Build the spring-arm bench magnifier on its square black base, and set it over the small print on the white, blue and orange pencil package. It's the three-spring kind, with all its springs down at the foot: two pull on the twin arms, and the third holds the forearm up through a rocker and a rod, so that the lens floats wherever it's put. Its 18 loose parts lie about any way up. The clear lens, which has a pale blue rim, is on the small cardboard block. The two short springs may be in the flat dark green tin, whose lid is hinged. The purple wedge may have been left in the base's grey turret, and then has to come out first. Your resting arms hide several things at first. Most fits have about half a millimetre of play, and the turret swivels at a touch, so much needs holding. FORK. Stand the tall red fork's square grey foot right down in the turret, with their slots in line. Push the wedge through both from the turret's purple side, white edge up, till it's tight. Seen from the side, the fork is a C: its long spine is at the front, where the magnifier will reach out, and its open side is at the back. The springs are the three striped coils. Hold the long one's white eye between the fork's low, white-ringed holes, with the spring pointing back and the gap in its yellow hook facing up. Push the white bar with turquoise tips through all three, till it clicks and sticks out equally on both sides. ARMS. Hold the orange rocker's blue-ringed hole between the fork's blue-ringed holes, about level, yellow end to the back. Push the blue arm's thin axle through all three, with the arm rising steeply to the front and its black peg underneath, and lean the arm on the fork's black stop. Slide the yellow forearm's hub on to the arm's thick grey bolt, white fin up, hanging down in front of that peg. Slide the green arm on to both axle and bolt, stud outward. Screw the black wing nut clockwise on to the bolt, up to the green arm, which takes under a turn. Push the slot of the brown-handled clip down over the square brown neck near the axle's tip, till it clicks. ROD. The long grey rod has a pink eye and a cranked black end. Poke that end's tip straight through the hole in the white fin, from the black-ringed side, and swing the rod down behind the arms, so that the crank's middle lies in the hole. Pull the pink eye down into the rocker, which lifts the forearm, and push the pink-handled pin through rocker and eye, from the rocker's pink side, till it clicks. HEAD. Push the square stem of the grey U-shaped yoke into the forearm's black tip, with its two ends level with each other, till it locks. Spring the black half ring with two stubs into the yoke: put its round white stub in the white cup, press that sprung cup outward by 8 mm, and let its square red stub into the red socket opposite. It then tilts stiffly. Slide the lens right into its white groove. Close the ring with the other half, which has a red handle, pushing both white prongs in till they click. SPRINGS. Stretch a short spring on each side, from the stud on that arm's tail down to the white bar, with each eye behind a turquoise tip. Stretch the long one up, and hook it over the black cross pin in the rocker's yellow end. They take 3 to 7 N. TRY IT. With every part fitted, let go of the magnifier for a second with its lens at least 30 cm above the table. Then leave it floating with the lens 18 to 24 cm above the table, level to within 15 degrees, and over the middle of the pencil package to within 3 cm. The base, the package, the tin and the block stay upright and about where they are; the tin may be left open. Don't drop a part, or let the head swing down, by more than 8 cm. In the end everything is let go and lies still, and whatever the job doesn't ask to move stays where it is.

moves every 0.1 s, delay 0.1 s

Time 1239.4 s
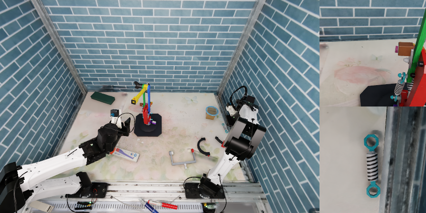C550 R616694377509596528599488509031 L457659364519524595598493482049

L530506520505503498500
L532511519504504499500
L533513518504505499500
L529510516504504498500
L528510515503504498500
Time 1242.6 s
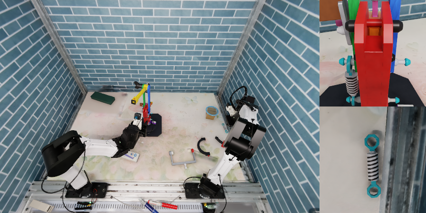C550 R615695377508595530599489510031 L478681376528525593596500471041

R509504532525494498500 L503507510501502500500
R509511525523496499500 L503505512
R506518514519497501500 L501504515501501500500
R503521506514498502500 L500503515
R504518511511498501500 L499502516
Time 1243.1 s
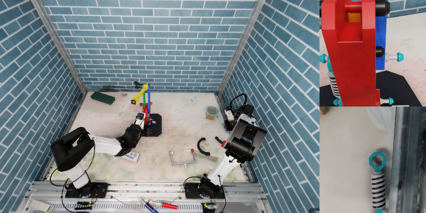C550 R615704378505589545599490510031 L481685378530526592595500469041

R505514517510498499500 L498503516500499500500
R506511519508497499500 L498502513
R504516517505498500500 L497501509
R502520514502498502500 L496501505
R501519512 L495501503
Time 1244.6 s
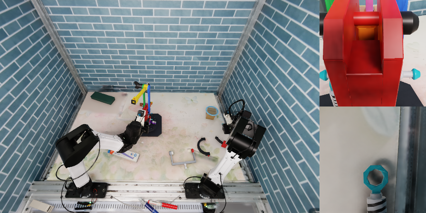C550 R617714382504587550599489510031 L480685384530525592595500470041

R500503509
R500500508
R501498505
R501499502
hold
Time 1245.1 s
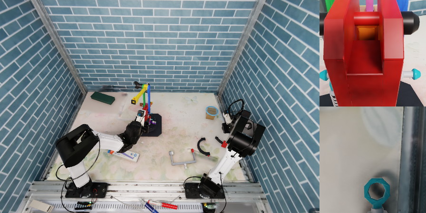C550 R617715384503586551599490511031 L480685384529525592595500470041

hold
hold
R501500499500500499474 L500501499500500500473
R501500499500500499474 L500501499500500500473
R501500499500500500487 L500501499500500500485
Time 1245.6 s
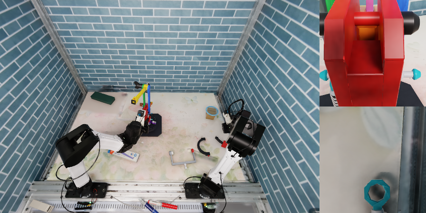C550 R617715384503586552599490511015 L480685384529525592595500470025

R500501499500500500494 L500501499500500500493
R500501499500500500494 L500501499500500500493
R499501499500500500494 L500501499500500500493
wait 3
R499501498
R499501498
R499501498
R499501499
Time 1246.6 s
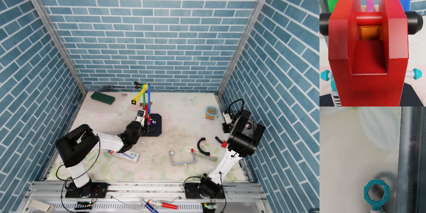C550 R617715385503585552599490511012 L480685384529525592595500470022

R499501499
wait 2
R497494499 L501501499500496501490
R495487499 L503501499499492501490
R492476498 L502501500499488500490
R490468498 L502501500499487501490
R491466500 L501501500499489501490
R493467501 L501501501499490501490
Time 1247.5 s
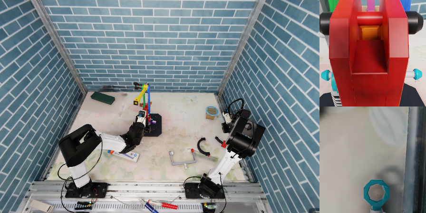C550 R615712384502586551599491511012 L481685383521524595598500478022

R495470502 L501501501498491501490
R496471503 L501501501498492501490
R498471504 L500501501498493501490
R499471504502501497490 L501501500499494501490
R500473504502501497490 L500501500499494501490
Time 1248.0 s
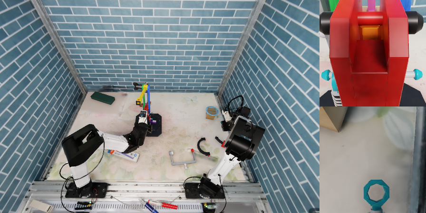C550 R612707383500586550599493512012 L481685383514524596599500486022

R502476504502501497490 L501501500499491501490
R503479504502501497490 L502501500498488501490
R504481504502501497490 L502501500498486501490
R504481504502501497490 L502501500498485501490
R504481505502501497490 L502501500498485500490
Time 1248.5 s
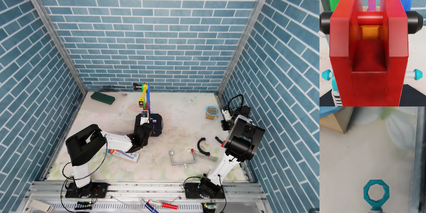C550 R611705383500587550599493512012 L482685383503524597600500496022

R505481505502501496490 L502501500498485501490
R504483505502501496490 L501501500498489501490
R502490502 L500501500499494501490
R501497500 L499501500499497501490
R501502499
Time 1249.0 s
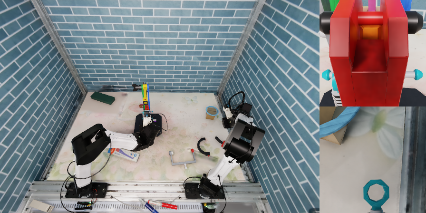C550 R612700384503585552599490511012 L483685383491525597600500509022

R501502499
hold
hold
hold
hold
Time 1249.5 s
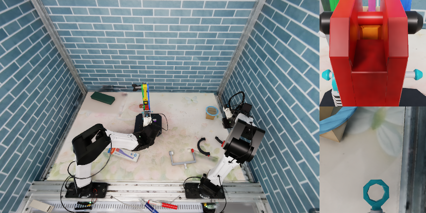C550 R612700384503586551599490511012 L483685383490525596599500510022

hold
hold
hold
L500501500499497501490
L500501500499495501490
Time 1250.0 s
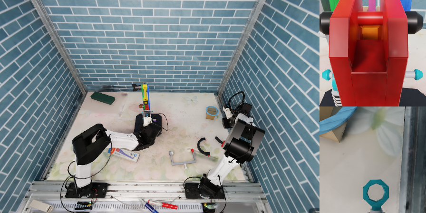C550 R612700384503586551599490511012 L483685384489525596599500511022

L500501500499496501490
hold
hold
hold
hold
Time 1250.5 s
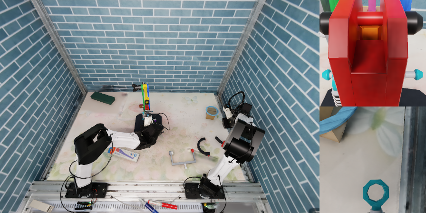C550 R612700384503586551599490511012 L483685384486526596599500515022

R494497501500502505490 L499501500500500501514
R488493501499505508490 L499501500500500501514
R483490500499507512490 L499500500500500500511
R477490499498507515490
R469482499498509519490 L502496492
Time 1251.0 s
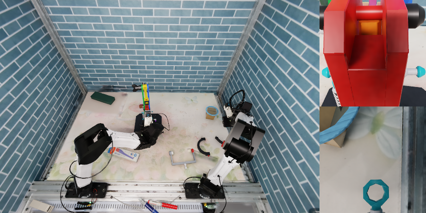C550 R611698385502586551600494506012 L483686383485526595599501515034

R463473500498511521490 L503494484
R468475499499509517490 L503494484
R467470499500509517490 L501491482
R467466498501509517490 L498488482502498498500
R467464500501509517490 L496486481502498498500
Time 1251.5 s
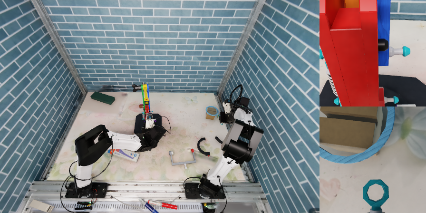C550 R602691386492586550599513494012 L485687379486527595599503513034

R462462503501508518490 L500485483502502503500
R458464504500507520490 L502486486501506508500
R463473502500506518490 L501487490501506509500
R460481503498505520490 L504488489501509511500
R458486505496505522490 L507487486501511512500
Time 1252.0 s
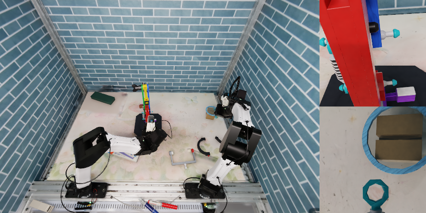C550 R591680390482583553594530485012 L486687374488527595599512509034

R453490509494504525490 L510488482501514515500
R450498511491504527490 L512489481501516516500
R449509508487504528490 L511490483501516517500
R449514505484504528490 L509490485501516518500
R450512503483504527490 L507488490501514519500
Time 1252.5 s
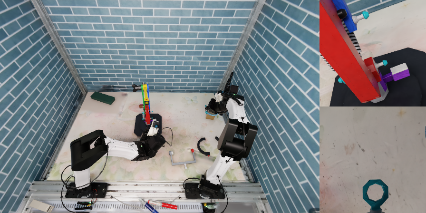C550 R575678395464579549582552477012 L488689368496527596593536493034

R450507504483504527490 L506487493501513519500
R451506502482505526490 L504486499501511520500
R451506500481505525490 L502487501501510520500
R464505497485503519490 L501488502501508514500
R467504496485503517490 L501487503501507512500
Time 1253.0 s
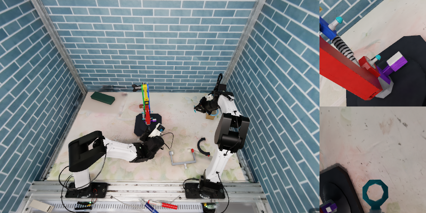C550 R559681399445575538565566462012 L489689366500528596577562482034

R470503496486502516490 L500487504502506511500
R469503496486502516490 L499486506502505510500
R474504495489501513490 L499486505502504506500
R478504494489500511490 L499486505502503504500
R481503494490500510490 L500486505502503503500
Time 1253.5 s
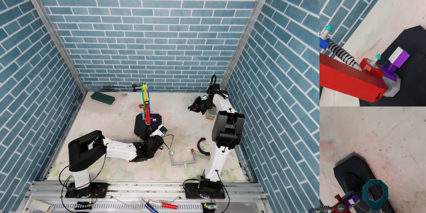C550 R550682400436571531554569452012 L488689367500529596562575477034

R481503495490500510490 L500486505502503502500
R481504493490500509490 L500486505502503501500
R482503494491500509490 L501485505502503500500
R483503494492499509490 L501485504502503500500
R483503494492499509490 L501485505502503499500
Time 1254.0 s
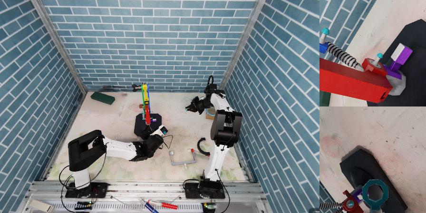C550 R546683400432569527548569446012 L487689368499529596554581476034

R485503494493499508490 L502485504502502498500
R487502494494499506490 L502484504502502496500
R490501494495499505490 L502484503502501495500
R492501494496499504490 L503484503502501494500
R493501494496498504490 L502484503502501494500
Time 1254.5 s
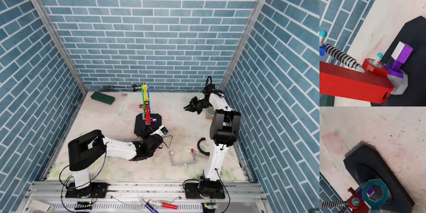C550 R544683400430567525545569443012 L487689369499530596550583475034

R493502494496498504490 L502484503502501494500
R494502495497498504490 L502485502502501494500
R495502496498499503490 L502489502502501495500
R497501497 L502495501501501497500
R499501498
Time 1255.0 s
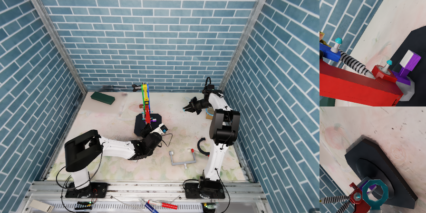C550 R542683399428565523543569441012 L488685369502528596554581476034

R500502498
R500502498
R500502498
R500502498 L499502499
R500502499 L499502499
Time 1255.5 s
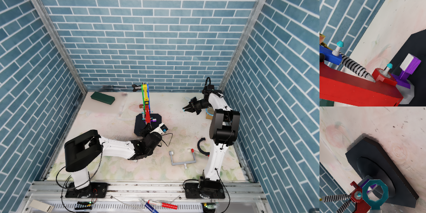C550 R542683399427565523543569441012 L488685370502528596555580476034

L499502499
L499502499
L499502499
L499502499
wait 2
R488501500494500504490 L498500503500500503500
R475502500488501508490 L497499506500500507500
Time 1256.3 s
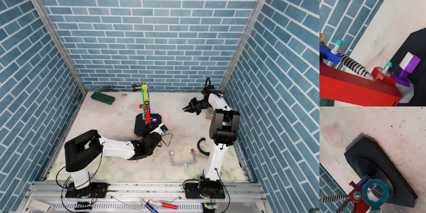C550 R542683399427565522542568441012 L488685369502528596554580475034

R465504499482502512490 L497499506500500506500
R461504499478503514490 L498499505500500504500
R462502497476504514490 L500499503
R464499497475504514490 L501499502
R465498496474504513490 L501499501
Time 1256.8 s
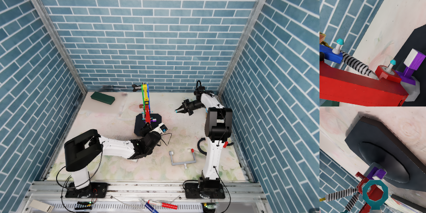C550 R528687398419558510534559427012 L487685371501528596550583475034

R465498496474504513490 L501499501
R465499494473503512490 L501499502
R465500492472503511490 L501499502
R467500493473502510490 L502499501
R468501492474502509490 L502499501
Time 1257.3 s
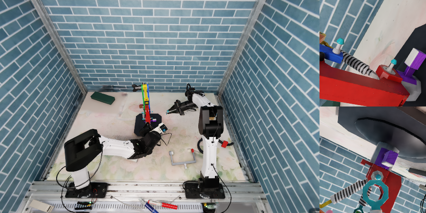C550 R514688396412548496526541412012 L486685371501528596550583475034

R474500494477502507490 L503499500
R479499494480502506490 L502499500
R483498496482502505490
R485498496483501505490
R485499497484501504490
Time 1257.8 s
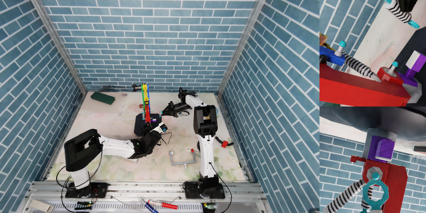C550 R504690394409540487523522405012 L487685371501528596550583476034

R484500496484501504490
R485500496486501503490
R486500497489501502490
R491500500493501502490
R492499502495501502490
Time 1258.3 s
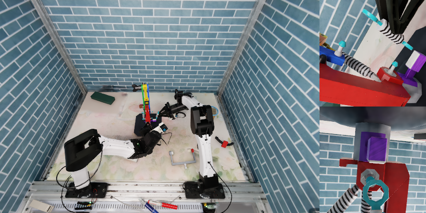C550 R499690392408535482523511403012 L487685371501528596550583476034

R493500502496501501490
R493500501496501501490
R492501500497500501490
R492501498496500501490
R493501496496500501490
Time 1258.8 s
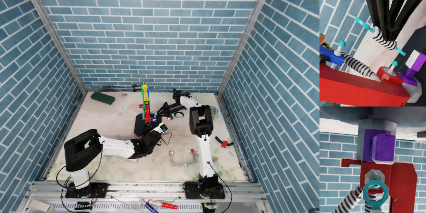C550 R496690393408535482522510403012 L487685371501528596550583475034

R496501496496500501490
R498500497496500501490
R499498499497500501490
R500497499
R500497499
R500497499
R500498499
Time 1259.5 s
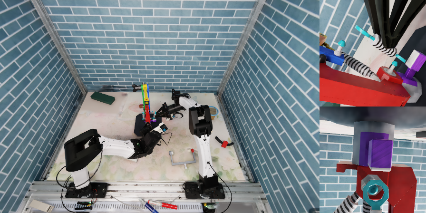C550 R494691392408534481523508403012 L487685371501528596550583475034

hold
hold
hold
hold
hold
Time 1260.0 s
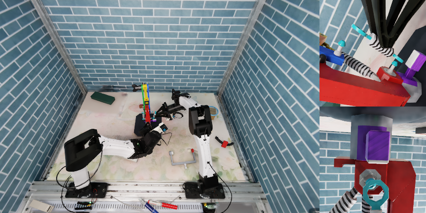C550 R494690392408533481523507403012 L487685371501528596550583475034

R500502501
hold
hold
hold
hold
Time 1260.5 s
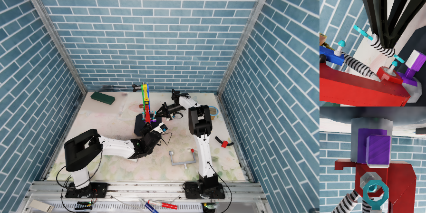C550 R494690392408533481523507403012 L487685371501528596550583475034

R499500500
R498500500
R497501500
R496501501
R497501500
R497501500
R498501500
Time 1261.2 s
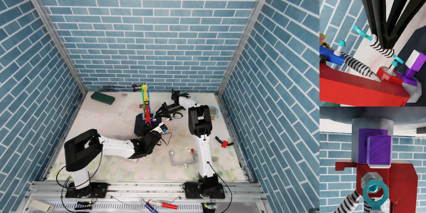C550 R494690392408533481522506403012 L487685371501528596550583475034

R498501500
R498501500
R498501500
R498501499
hold
hold
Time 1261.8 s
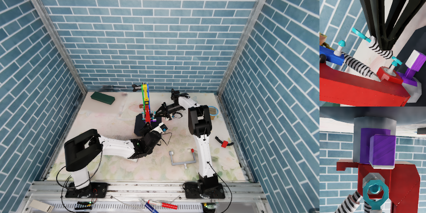C550 R493690392408533481523507403012 L487685371501528596550583475034

R501501499
R501501499
R501501499
R501501499
R501502499
R501501499
R500501499
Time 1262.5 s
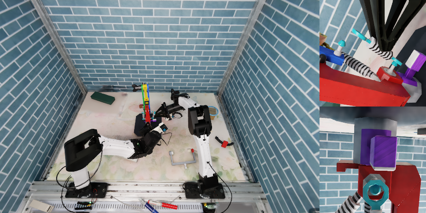C550 R493691392408533481523507403012 L487685371501528596550583475034

R500501499
hold
hold
R499498501
R499498501
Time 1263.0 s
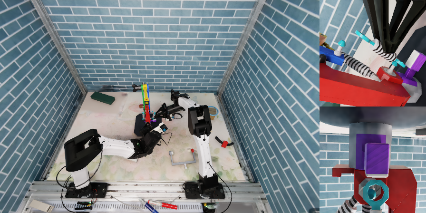C550 R493691391408533480523506403012 L487685371501528596550583475034

R499498501
R500498501
R500498500
R500498500
R500498500
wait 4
R499498500
R498497500
R497497500
R497498500
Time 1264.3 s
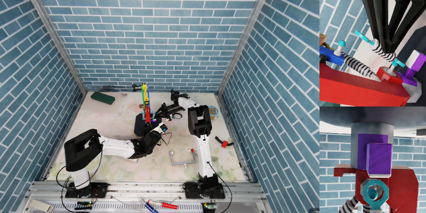C550 R493691392408533480523506403012 L487685371501528596550583475034

R497498500
R496498500
R496498499
R495498499
R495498498
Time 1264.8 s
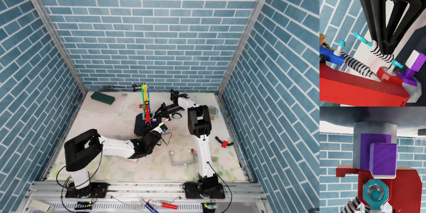C550 R492691392408533481522506403012 L487685371501528596550583475034

R494498497
R495498497
R495498497
R495498497
R495498497
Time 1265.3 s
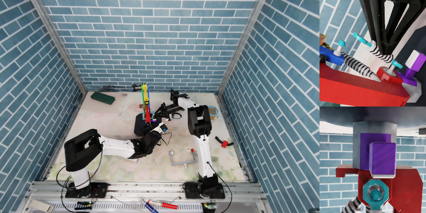C550 R492691392408533481522505403012 L487685371501528596550583475034

R496498497
R498499498
R502499501
R504499503
R504498502
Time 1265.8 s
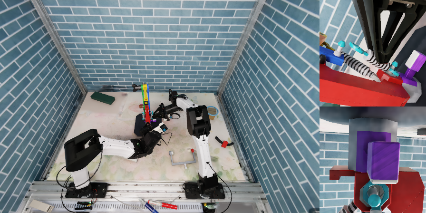C550 R490691391408533480524507403012 L487685371501528596550583475034

R504498502
R503499501
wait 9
R501499501
R503498502
R504497503
R504495504
R502494503
R502495503
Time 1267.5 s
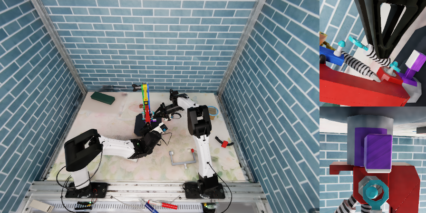C550 R491690391408534480523505403012 L487685371501528596550583475034

R502495502500499500490
R502494502500499499490
R501493502499500498490
R501494502499500498490
R501495502
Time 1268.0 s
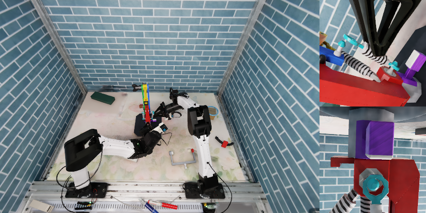C550 R491689391409536480524506403012 L487685371501528596550583475034

R501495502
R502495503
R502495503
R501496502
R501499502
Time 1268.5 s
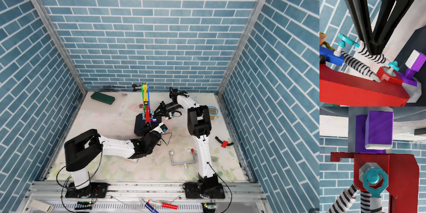C550 R491688391410538479524506403012 L487685371501528596550583475034

R501501502
R501501502
R501502502
R501502502
R500502502
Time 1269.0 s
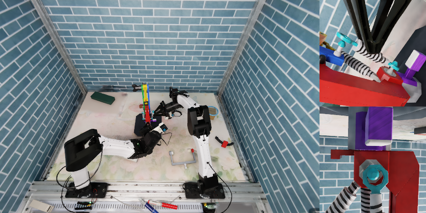C550 R492687391410538479524505403012 L487685371501528596550583475034

R500501502
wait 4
R500501500501500499490
R499500500501500497490
R499500500501500496490
R499500499502500495490
R498501499502500493490
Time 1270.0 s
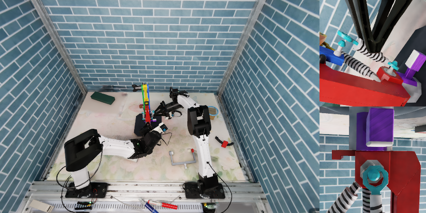C550 R492687391409537479524505403012 L487685371501528596550583475034

R498501499502501491490
R497501499502501490490
R497500499502501490490
R498498499503500491490
R499497499503500492490
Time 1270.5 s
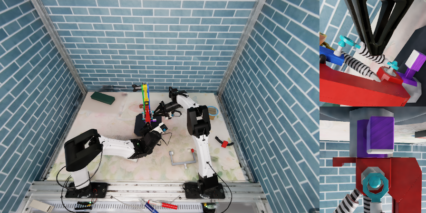C550 R491688392411540479524503403012 L487685371501528596550583475034

R500496498503500494490
R500497498502500495490
R500497498502500495490
R500497498502500495490
R500496498502500496490
